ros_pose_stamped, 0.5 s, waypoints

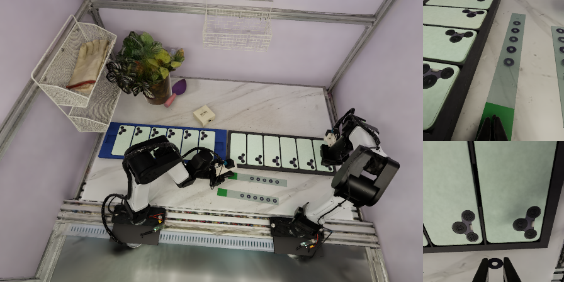R 259 -434 68, -2 1 -100, -7 -100 -1, 13. L 197 -46 14, 16 -86 -48, -98 -17 -2, 2. Camera -158 34 919, 49 1 -87, 7 -100 2
right_pose: {position: {x: 0.2587, y: -0.4338, z: 0.0683}, orientation: {x: -0.999, y: 0.037, z: 0.010, w: 0.007}}
right_gripper: {position: 0.0134}
left_pose: {position: {x: 0.1965, y: -0.0464, z: 0.0137}, orientation: {x: 0.656, y: -0.556, z: 0.396, w: 0.322}}
left_gripper: {position: 0.0019}

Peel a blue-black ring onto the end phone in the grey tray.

right_pose: {position: {x: 0.2723, y: -0.4588, z: 0.0636}, orientation: {x: -1.000, y: 0.029, z: 0.002, w: 0.002}}
right_gripper: {position: 0.0069}
left_pose: {position: {x: 0.1941, y: -0.0419, z: 0.0053}, orientation: {x: 0.670, y: -0.557, z: 0.376, w: 0.315}}
left_gripper: {position: 0.0018}
